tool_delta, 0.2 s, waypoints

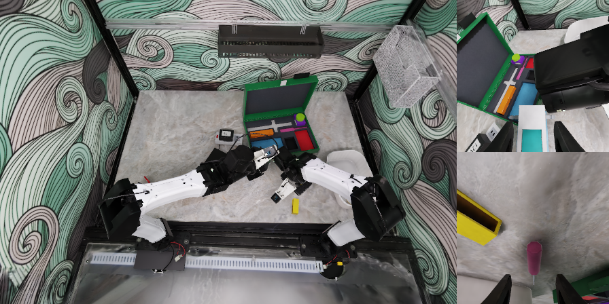R 262 905 380, 25 95 20, -62 0 78, 45. L 115 734 411, 67 44 59, 47 37 -80, 40. Camera 956, -1 86 51, 100 1 0

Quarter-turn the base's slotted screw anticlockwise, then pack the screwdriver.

R500499500500500501499 L500500500500500500471
